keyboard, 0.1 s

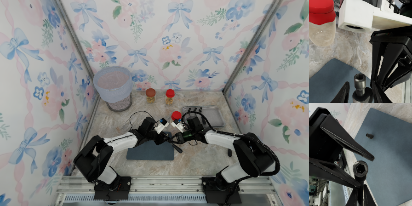R 105 794 336, -88 46 -9, 38 81 44, 10. L 78 788 361, 79 58 19, 46 -37 -81, 36. Camera 901, 0 78 63, 100 -1 0

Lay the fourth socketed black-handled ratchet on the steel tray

R> x10
